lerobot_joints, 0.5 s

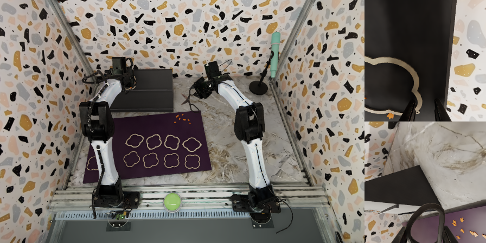R joints 21 137 124 -39 -25 68, 542 -33 141, 40 58 -71, -46 -54 -70, 39. L joints 1 124 106 -19 -2 -90, 608 315 192, 81 3 -59, 59 1 81, 20. Camera -199 -11 928, 56 4 -82, 3 -100 -2
{"right_j1.pos": 20.9, "right_j2.pos": 137.4, "right_j3.pos": 124.1, "right_j4.pos": -38.8, "right_j5.pos": -24.8, "right_j6.pos": 67.5, "right_grip.pos": 42, "left_j1.pos": 0.6, "left_j2.pos": 124.0, "left_j3.pos": 105.7, "left_j4.pos": -19.0, "left_j5.pos": -1.8, "left_j6.pos": -90.0, "left_grip.pos": 22}

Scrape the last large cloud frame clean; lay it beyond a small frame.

{"right_j1.pos": 20.9, "right_j2.pos": 137.3, "right_j3.pos": 124.1, "right_j4.pos": -38.8, "right_j5.pos": -24.8, "right_j6.pos": 67.5, "right_grip.pos": 0, "left_j1.pos": 0.6, "left_j2.pos": 125.1, "left_j3.pos": 104.9, "left_j4.pos": -17.0, "left_j5.pos": -1.3, "left_j6.pos": -91.5, "left_grip.pos": 21}
